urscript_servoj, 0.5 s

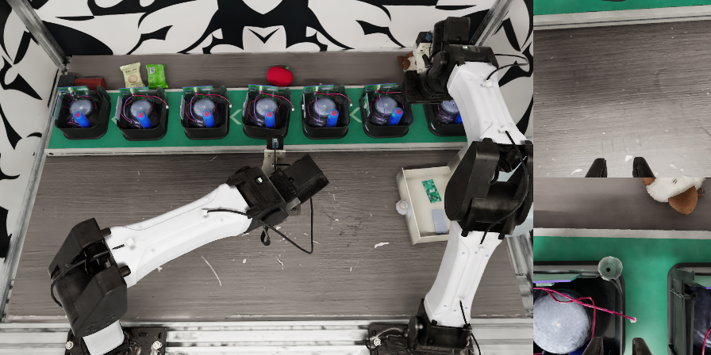R joints -5 127 114 -53 -3 -6, 528 -349 115, 40 2 -92, 1 -100 -1, 16. L joints -57 109 88 -51 -23 -50, 285 -20 127, 48 -2 -88, -6 -100 -1, 16. Camera -17 -20 881, 41 2 -91, -1 -100 -2
servoj([-0.0902, 2.2208, 1.9866, -0.9264, -0.0531, -0.0997]) # right
rq_move(206) # right
servoj([-1.0022, 1.9025, 1.5394, -0.8924, -0.4065, -0.8736]) # left
rq_move(206) # left

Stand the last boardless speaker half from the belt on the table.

servoj([-0.2244, 2.2118, 2.0783, -1.0247, -0.0864, -0.2112]) # right
rq_move(190) # right
rq_move(203) # left
